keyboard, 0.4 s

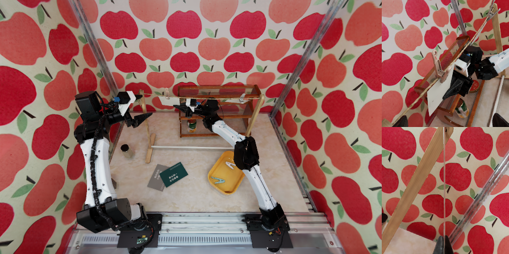R -77 557 603, -97 -23 -2, 10 -50 86, 2. L -183 420 456, 81 10 58, 51 39 -77, 79. Camera 882, 0 77 64, 100 -1 0

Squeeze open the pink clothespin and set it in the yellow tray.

R> d10 r3 w4 i2 x2
